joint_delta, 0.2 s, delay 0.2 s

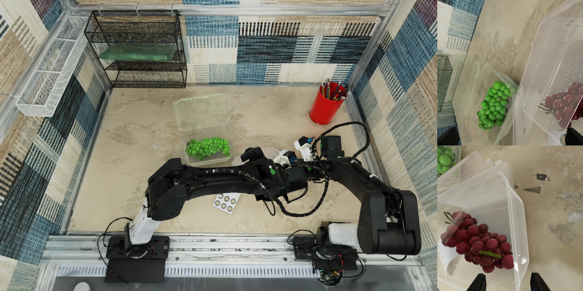R joints -1 72 33 -26 -39 4, 252 -205 72, 32 61 -73, 16 -79 -59, 38. L joints -77 118 101 -63 -54 -11, 236 -78 168, 80 9 -59, -50 -46 -74, 90. Camera -186 28 925, 54 2 -84, 1 -100 -1

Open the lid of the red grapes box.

R531535488567513531500
